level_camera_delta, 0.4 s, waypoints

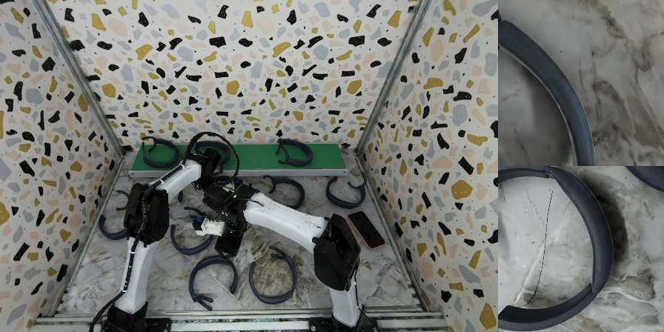R -68 746 341, -22 97 -11, 22 16 96, 54. L -103 824 556, 35 93 -5, 10 -9 -99, 6. Camera 876, 0 74 68, 100 0 0

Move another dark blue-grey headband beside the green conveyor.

R483601504499501500500 L499507502500499500535
